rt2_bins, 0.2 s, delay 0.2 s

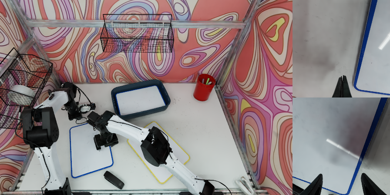R 242 162 36, -10 20 -97, 43 -88 -23, 63. L 420 348 43, 10 4 -99, -93 -35 -11, 0. Camera -140 -53 883, 65 0 -76, 0 -100 0

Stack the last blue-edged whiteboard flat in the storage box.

0 128 128 128 128 128 128 89 116 128 132 123 135 144 255
